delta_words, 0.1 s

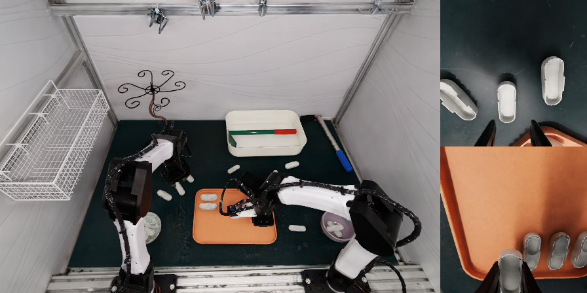R 142 805 342, -4 100 5, 0 -5 100, 23. L -161 810 503, 3 100 4, 82 -5 57, 38. Camera 865, 1 76 65, 100 -1 0

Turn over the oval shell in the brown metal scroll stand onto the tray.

R right 8 down 21 near 9 tipnear 3 tipright 3 close 5 L left 4 down 16 near 5 tipnear 3 ccw 1 tipleft 1 open 1
